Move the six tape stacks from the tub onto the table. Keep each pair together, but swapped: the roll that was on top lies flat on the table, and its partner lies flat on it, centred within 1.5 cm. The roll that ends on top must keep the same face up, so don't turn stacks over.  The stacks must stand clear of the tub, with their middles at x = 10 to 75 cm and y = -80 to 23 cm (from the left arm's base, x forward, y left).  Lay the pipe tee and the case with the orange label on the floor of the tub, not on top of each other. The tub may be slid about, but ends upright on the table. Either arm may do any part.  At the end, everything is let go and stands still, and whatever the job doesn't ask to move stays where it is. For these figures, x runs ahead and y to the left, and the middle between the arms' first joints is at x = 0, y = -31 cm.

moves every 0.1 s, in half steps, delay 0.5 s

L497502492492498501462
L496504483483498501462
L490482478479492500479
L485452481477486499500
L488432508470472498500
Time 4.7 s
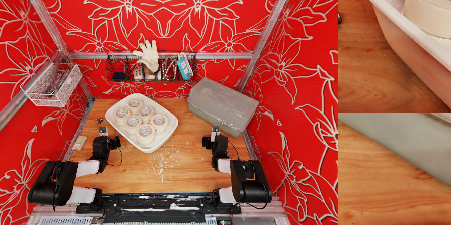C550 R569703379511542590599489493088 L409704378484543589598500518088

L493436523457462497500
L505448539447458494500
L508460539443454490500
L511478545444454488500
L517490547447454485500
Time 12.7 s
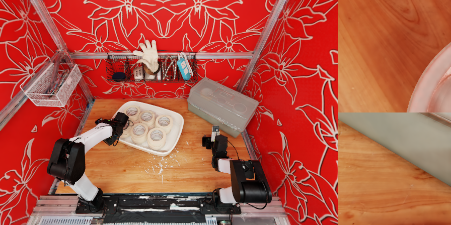C550 R569703379511543590599489493088 L409702374449580530551501586055

L601446490491572492495
L614458488490580494495
L617462488488584495500
L618464486487586497500
L618466486487586497500
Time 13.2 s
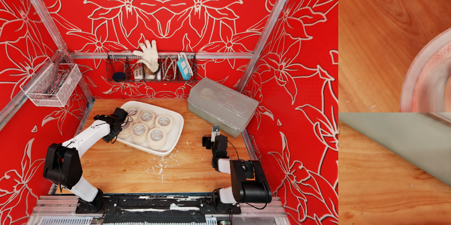C550 R569703379511543590599489493088 L415689373455582535562501578055

L619470485487586497500
L619474482487586499500
L619478482487588499500
L619488482486588501500
L616496479485588502500
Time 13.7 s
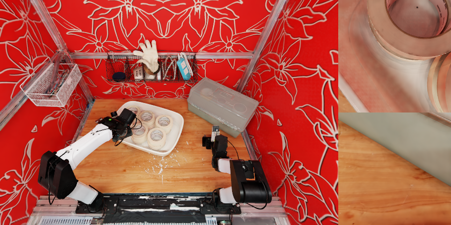C550 R569703379511543590599489493088 L435685370477587544591502542051

L618504478485586505500
L618504478488584505500
L605508483492574503500
L591512490495564503500
L564510497497542503500
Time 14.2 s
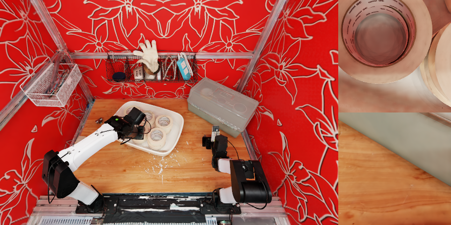C550 R569703379511543590599489493088 L461681367506591542599500485051

L546506505499524502500
L526500507500512500500
L516496506500506500500
L512494505
L510494506
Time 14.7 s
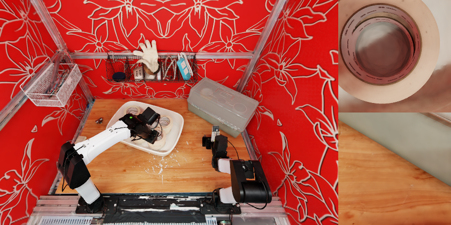C550 R569703379511543590599489493088 L480684363520593530584500446051

L510496504
L509498502
L507498501
L504500501
hold
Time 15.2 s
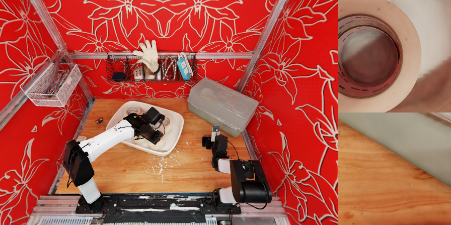C550 R569703379511543590599489493088 L482685364520593529582500443051

hold
hold
hold
hold
L508508507
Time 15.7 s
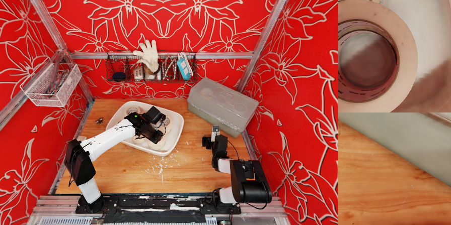C550 R569703379511543590599489493088 L483684364521593529581500441051

L514516512
L532538528
L548556542
L556572552
L556582552505498497500
L539574537507498495500
L527564527509498492500
L514544517509498492500
L504538511507498495500
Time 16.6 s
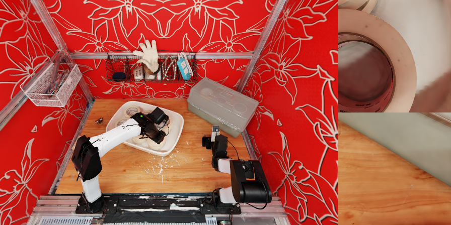C550 R569703379511543590599489493088 L487692367519595526581500441051

L503524508505498497500
L502518507
L499516504
L496516502
L494518500
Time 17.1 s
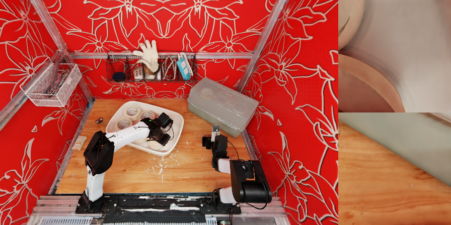C550 R569703379511543590599489493088 L492705372520594527580500440051

L493516499
L493514499
L494508500
L497504503500498500461
L497500503500498500461
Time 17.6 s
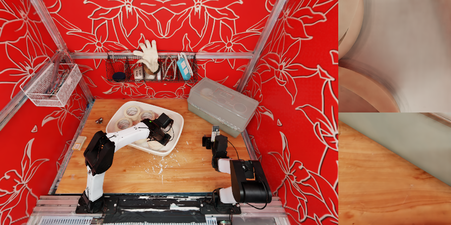C550 R569703379511543590599489493088 L494706373522593529580500440051

L493502499499498502479
L491504492495498503488
R501502493492502501462 L489488488493498505488
R503504484484502500462 L486472485493498505488
R506478481482508500480 L479438482492496506490
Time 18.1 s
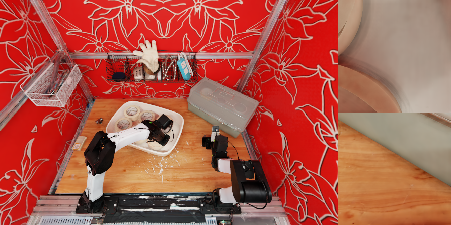C550 R569703379511543590599489493088 L493708373521593529580501440024

R509450484483512501500 L477406480492494506490
R478438489482512500500 L474374466499492502490
R442450487474510499500 L469354454504492498490
R398472483464504498500 L455366418509490492490
R384482481462504498500 L452374397516490488490
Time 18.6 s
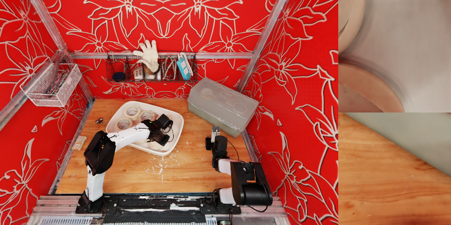C550 R569704377511548587599489493051 L492707371518595527581501441024

R375480481463504497500 L441414374516488485490
R375482481463502497500 L436456364512488489490
R375484481463502497500 L431496366509488492490
R374484483464502498500 L435514374508488494490
R368492480464500498500 L443516392509490492490
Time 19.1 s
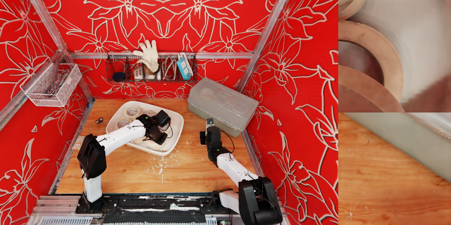C550 R556690378509553584599489496051 L488692363516595526582501443024

R362500478462498498500 L451512410509490492490
R365508475460498497500 L470502440508496491490
R366510474460498497500 L480496459507500492490
R369514470460496497500 L492486485507500492490
R369518470462496498500 L496482499508498494490
